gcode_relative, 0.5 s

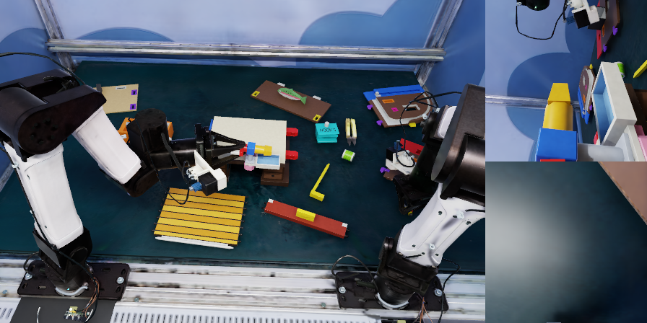R 195 -392 15, 0 -1 -100, 31 -95 0, 25. L 243 -5 139, 19 -98 -3, -10 1 -99, 17. Camera -296 -34 686, 67 3 -74, 4 -100 0

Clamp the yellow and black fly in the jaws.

T1 G91 G1 X2.6 Y4.3 Z35.3 A0.3 B0.0 C1.3 S22.8
T2 G91 G1 X0.0 Y0.0 Z0.0 A0.0 B0.0 C0.0 S0.0
